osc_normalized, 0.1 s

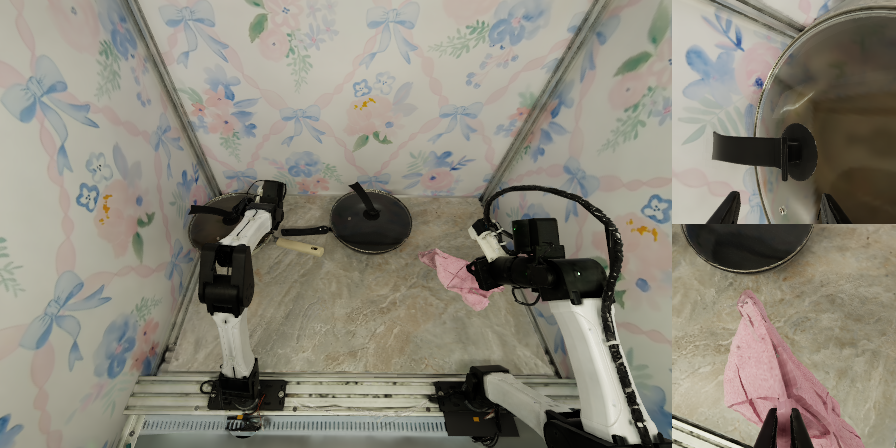R 232 -264 289, 53 19 -82, 34 -94 0, 9. L 507 393 168, 45 75 -49, 3 -56 -83, 54. Camera -118 78 882, 63 -1 -77, 1 -100 1

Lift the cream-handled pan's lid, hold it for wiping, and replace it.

[0.000, 0.000, 0.000, 0.000, 0.000, 0.000, 1.00, 0.015, 0.022, -0.017, 0.003, -0.008, 0.002, -0.17]
